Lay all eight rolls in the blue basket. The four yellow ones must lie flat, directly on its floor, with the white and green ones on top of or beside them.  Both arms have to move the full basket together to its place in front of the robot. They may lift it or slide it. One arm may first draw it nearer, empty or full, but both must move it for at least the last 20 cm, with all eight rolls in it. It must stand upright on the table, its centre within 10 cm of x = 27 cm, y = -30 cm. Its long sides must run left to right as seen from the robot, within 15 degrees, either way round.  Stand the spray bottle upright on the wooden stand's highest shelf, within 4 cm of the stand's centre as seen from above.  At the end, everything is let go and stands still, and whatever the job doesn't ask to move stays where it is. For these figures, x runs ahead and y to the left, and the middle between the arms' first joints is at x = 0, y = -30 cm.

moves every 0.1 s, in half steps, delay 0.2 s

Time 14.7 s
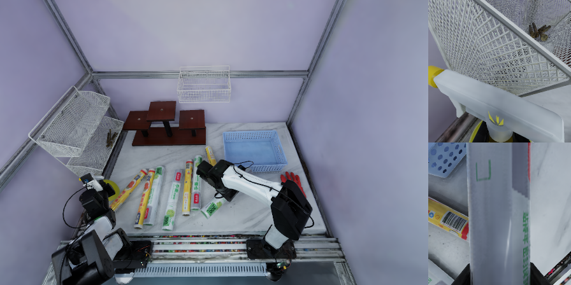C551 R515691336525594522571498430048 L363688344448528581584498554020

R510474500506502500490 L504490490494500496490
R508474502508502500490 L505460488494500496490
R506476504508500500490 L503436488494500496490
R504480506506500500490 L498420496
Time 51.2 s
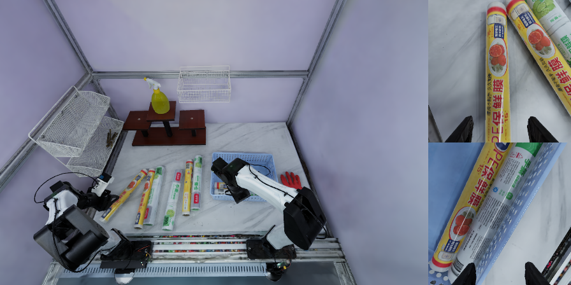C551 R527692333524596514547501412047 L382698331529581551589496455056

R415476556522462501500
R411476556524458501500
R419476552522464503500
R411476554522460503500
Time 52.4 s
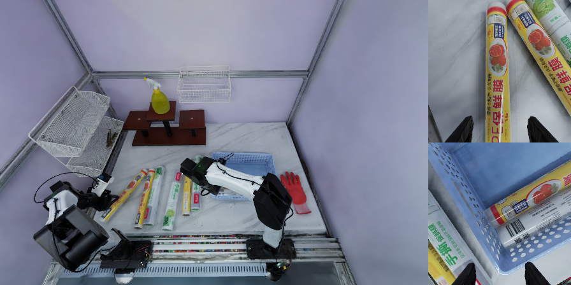C551 R497690343519593531586499449047 L382698331529581551589496455056

R406482548522460505500
R402486549522454503500
R412484546520462505500
R406492546520462505500
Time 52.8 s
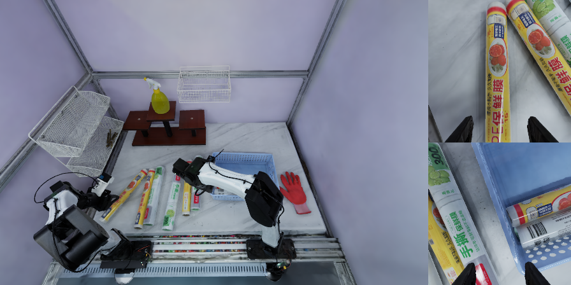C551 R487691345516592536594497466047 L382698331529581551589496455056

R408496546520464507500
R402498547522464507500
R418492540520472509500
R426488539520476511500
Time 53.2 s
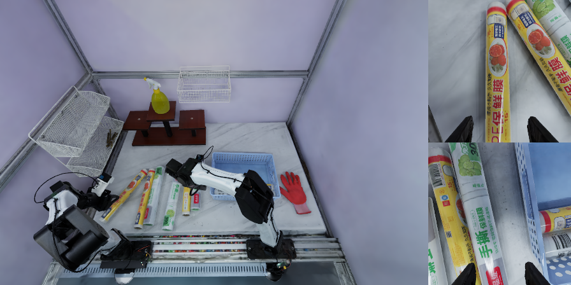C551 R478694348512591539598495483047 L382698331529581551589496455056

R430486539520480511500
R430488539520480511500
R432490535520482511500
R438488533517484513500
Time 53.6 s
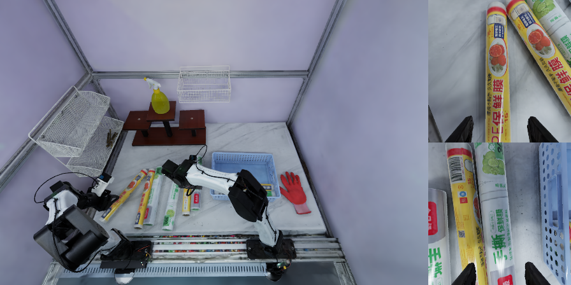C551 R472696349509591541600493494047 L382698331529581551589496455056

R440484533517486513500
R440482533517486513500
R438484531517488513500
R441486529517488513500
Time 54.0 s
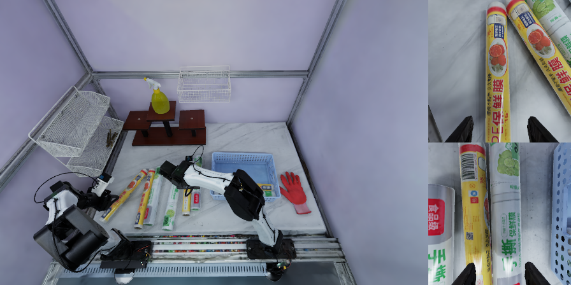C551 R469699350508590542600492500047 L382698331529581551589496455056

R445482529517490515500
R451478528517492515500
R455474528517494515500
R459474528515496515500
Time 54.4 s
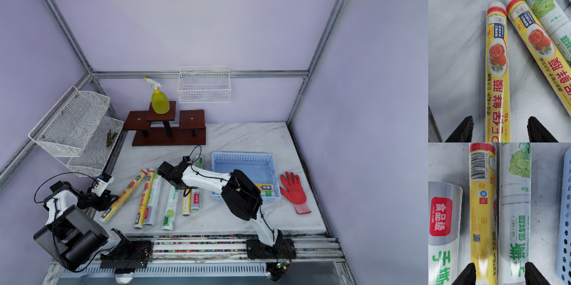C551 R467700351506590543600491504047 L382698331529581551589496455056

R459476526515496515500
R459476526515498515500
R465478522513498513500
R471484517512498511500
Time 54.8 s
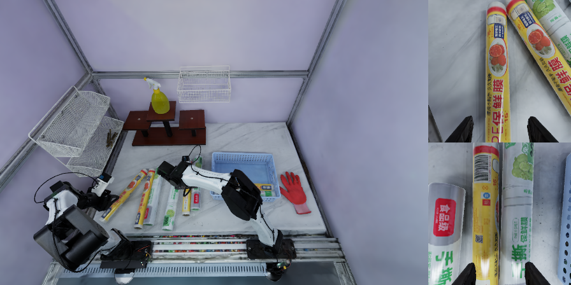C551 R466700351505590544600492505047 L382698331529581551589496455056

R483492511508500506500
R492498506
hold
hold
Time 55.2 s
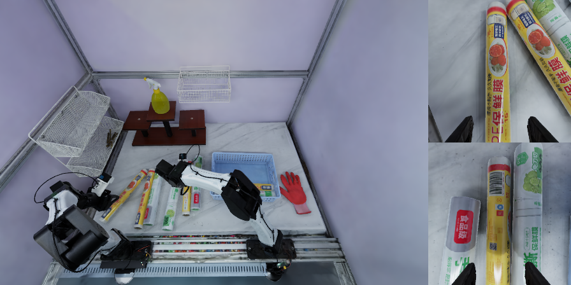C551 R462697354500587549600496506047 L382698331529581551589496455056

hold
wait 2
R500530498490500500500 L494530496492500506500
R500560498482500499500 L488560489484500509500
R498568496478500499500 L485566487479500511500
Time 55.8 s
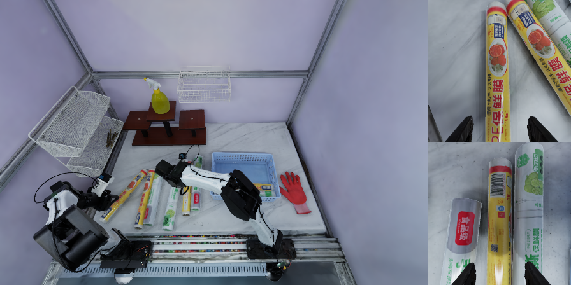C551 R462697354500587550600496506047 L382698331529581551589496455056

R498576494476500501500 L480574491477500513500
R500576496476502503500 L476576495479500515500
R500574498478502503500 L480582497481498513500
R502578494478502503500 L482580499483498513500
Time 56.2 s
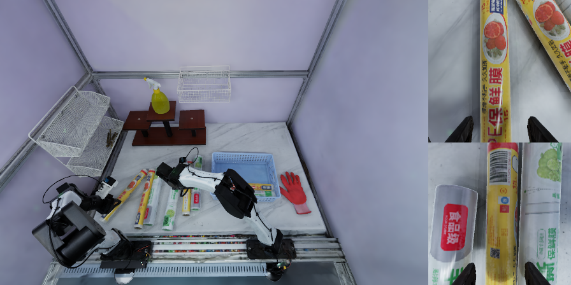C551 R461707353502590543600495506047 L381707329527586543589495455056

R504558492484500501500 L482552505489498512500
R506534492488500501500 L482528509496498510500
R508518492490500502500 L484510509500496508500
R508514492492500502500 L490508506
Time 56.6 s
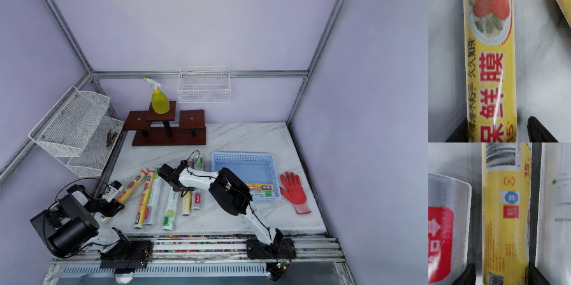C551 R460716354502593537600496506047 L381718327524590536589495454056

R508514494492500502500 L496508502
R508514494492500500500 L498508500
R508510494494500500460 L498506500498500500460
R508508494496500500460 L500506498498500500460
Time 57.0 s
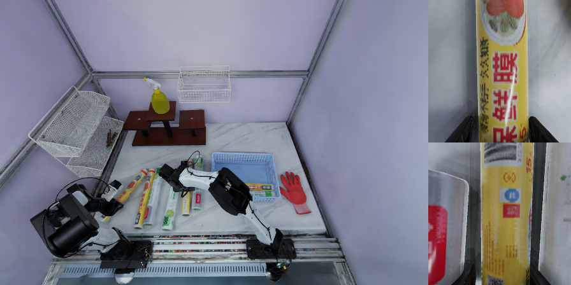C551 R460717353501594535600497506047 L379718328521591536589497455056

R506506496498500498464 L500504500498500500463
R506506496498500498463 L500502498498500500463
R506506494496500498463 L500502498498500500463
R506470494 L500474498
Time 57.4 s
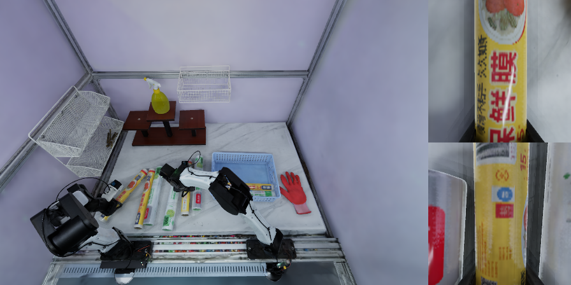C551 R460718353501594534600497506038 L379718329521591536590497456038

R506432494 L500444498
R504390496 L498410500
R500350500502500502490 L498382504
R498324504508500504490 L502370504508500498490
R504356502508500504490 L510410498504500496490
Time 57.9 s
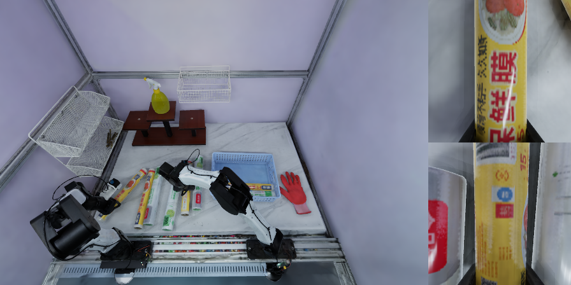C551 R461713352503595531600495506039 L378712328520592534590497456038

R510352498508500502490 L516414493504502492490
R516394497506500500490 L518440493502502490490
R512418499506500500490 L510450498506502494490
R514448499506500498490 L508464504508502498490
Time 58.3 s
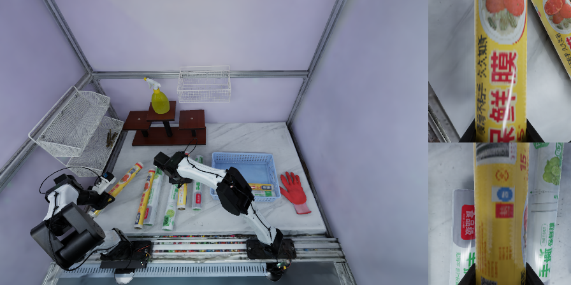C551 R459696354500595532600497506039 L378699328520592534590497456038

R512454499506500500490 L508472504510502498490
R504452504508500502490 L504472508512502501490
R502452506510502504490 L502470510512502501490
R500454508510500506490 L499474512512502501490
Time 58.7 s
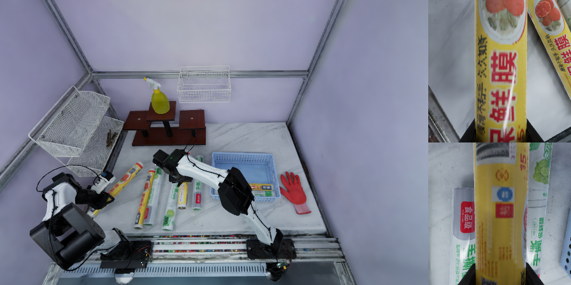C551 R461694353503595531600495506039 L379697327522592532590494456038

R502464506508502504490 L500482510508502500490
R500474504506500504490 L500492506
R500488504 L502496502
hold
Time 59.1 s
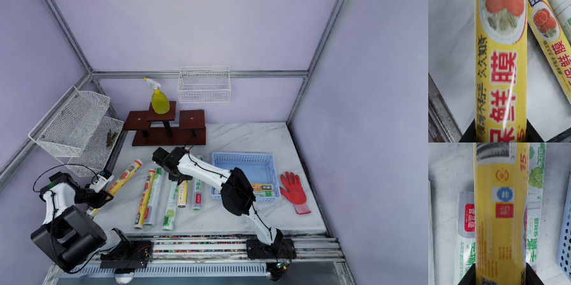C551 R461688353501594534600497506039 L379694328521591536589497455038

R498504500
R498506500
R498506500
R498506500
R500506500
R502506498
R502506498
R500506498
hold
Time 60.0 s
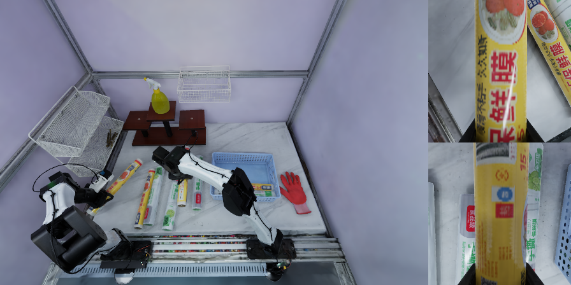C551 R461687354501594535600497506039 L379694329522591536589497455038

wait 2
R524500509500486500490
R549498518500470500490
R567494525500456502490
R566480539502450506490
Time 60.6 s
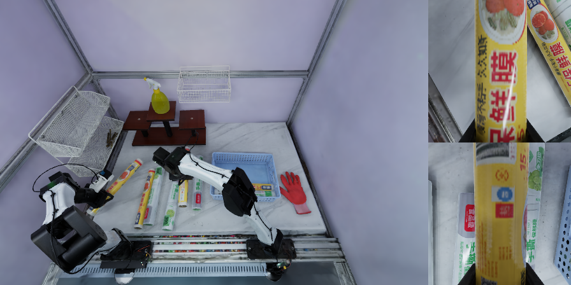C551 R463689353501594534599496509039 L379694329522591537589497455038

R554478541504444510490
R544484534504438510490
R545494530502436508490
R545494530502436508490
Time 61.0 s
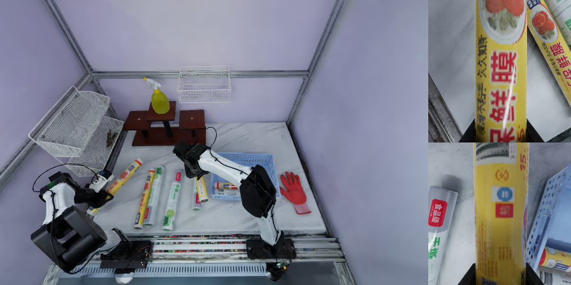C551 R478687358496594533596494529039 L379694329522591537589497455038

R547492530502436508490
R549492528502434508490
R547490526500432508490
R547492524500432508490
